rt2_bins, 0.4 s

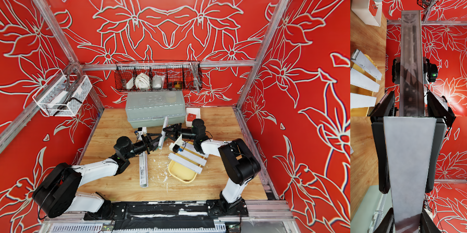R 327 -5 228, 17 98 -1, 2 0 100, 33. L 286 20 227, 44 -90 -2, 2 -1 100, 42. Camera -134 -63 859, 67 0 -74, -3 -100 -3

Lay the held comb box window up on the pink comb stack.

0 128 128 128 128 128 128 184 128 128 129 128 128 128 197
